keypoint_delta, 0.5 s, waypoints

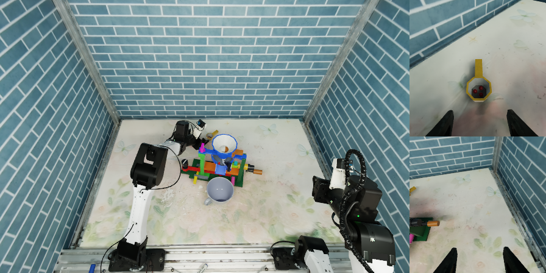R 401 612 317, 16 52 84, 98 0 -19, 52. L -1 852 696, 65 50 58, 67 0 -74, 63. Camera 903, 1 77 64, 100 -1 0

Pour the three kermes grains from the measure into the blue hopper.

R500500499495501502504500500 L521520525505499494499501502
